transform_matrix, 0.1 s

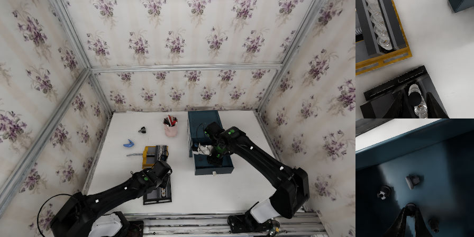R 248 -132 168, 7 19 -98, 94 -33 1, 11. L 227 113 68, 50 -19 -85, -37 -93 -1, 30. Camera -114 34 904, 66 -2 -75, -5 -100 -2
right matrix: 0.324 0.943 0.075 0.248 0.924 -0.332 0.188 -0.132 0.202 0.008 -0.979 0.168; gripper: 0.011
left matrix: 0.786 -0.365 0.498 0.227 -0.314 -0.931 -0.186 0.113 0.532 -0.010 -0.847 0.068; gripper: 0.030

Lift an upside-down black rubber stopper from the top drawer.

right matrix: 0.324 0.943 0.076 0.247 0.924 -0.332 0.188 -0.132 0.203 0.009 -0.979 0.172; gripper: 0.000
left matrix: 0.779 -0.365 0.509 0.227 -0.305 -0.931 -0.200 0.112 0.547 0.001 -0.837 0.074
